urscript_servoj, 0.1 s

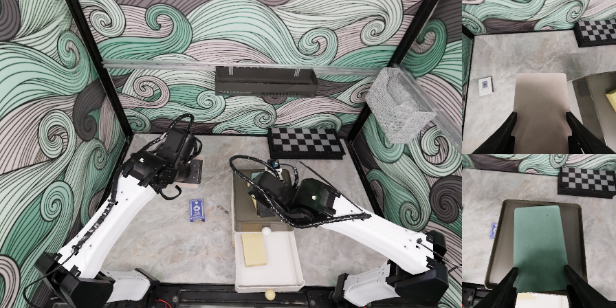R joints 62 83 89 -71 31 47, 223 -64 264, 63 7 -77, 14 -99 2, 58. L joints -28 75 87 -65 -11 -19, 299 181 290, 62 -11 -78, -12 -99 5, 58. Camera -144 60 877, 66 -1 -75, 2 -100 2
servoj([1.0805, 1.4530, 1.5495, -1.2437, 0.5444, 0.8278]) # right
rq_move(95) # right
servoj([-0.4935, 1.3125, 1.5169, -1.1337, -0.1968, -0.3279]) # left
rq_move(95) # left

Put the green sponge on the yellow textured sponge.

servoj([1.0817, 1.4579, 1.5554, -1.2427, 0.5397, 0.8305]) # right
rq_move(111) # right
rq_move(109) # left
